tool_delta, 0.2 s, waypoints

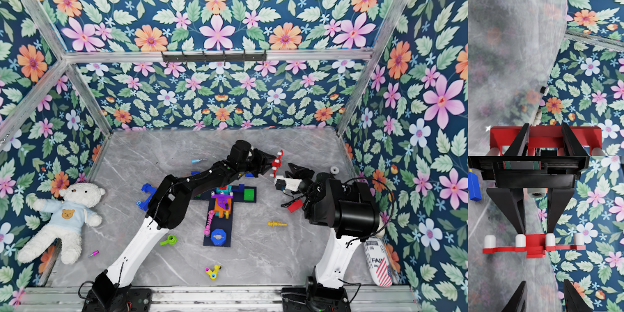R 207 787 556, -44 19 88, 22 -93 31, 37. L 146 804 609, 86 34 37, 22 -92 33, 33. Camera 883, -1 78 62, 100 1 0

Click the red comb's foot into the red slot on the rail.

R503495499502501500501 L500500500500500500491
